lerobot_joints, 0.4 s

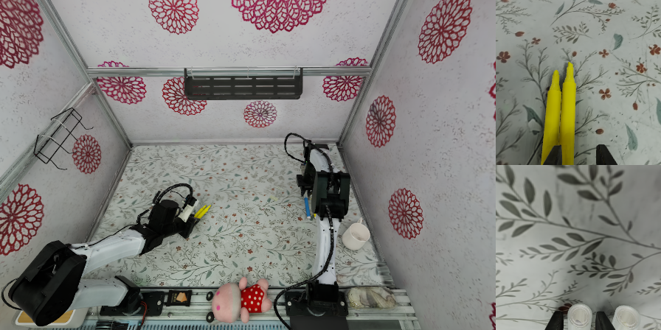R joints -6 138 115 -78 -1 -4, 427 -340 14, -15 2 -99, -1 -100 -2, 25. L joints -28 77 26 6 5 4, 285 135 52, 58 -42 -70, -58 -82 1, 26. Camera -124 -91 875, 64 1 -77, 0 -100 -1
{"right_j1.pos": -5.7, "right_j2.pos": 138.0, "right_j3.pos": 115.3, "right_j4.pos": -77.8, "right_j5.pos": -1.0, "right_j6.pos": -4.4, "right_grip.pos": 27, "left_j1.pos": -28.3, "left_j2.pos": 77.1, "left_j3.pos": 25.9, "left_j4.pos": 5.9, "left_j5.pos": 5.0, "left_j6.pos": 4.2, "left_grip.pos": 28}

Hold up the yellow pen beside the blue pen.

{"right_j1.pos": -5.6, "right_j2.pos": 135.8, "right_j3.pos": 117.8, "right_j4.pos": -82.9, "right_j5.pos": -0.6, "right_j6.pos": -4.3, "right_grip.pos": 26, "left_j1.pos": -28.3, "left_j2.pos": 77.1, "left_j3.pos": 25.9, "left_j4.pos": 5.9, "left_j5.pos": 5.0, "left_j6.pos": 4.2, "left_grip.pos": 28}
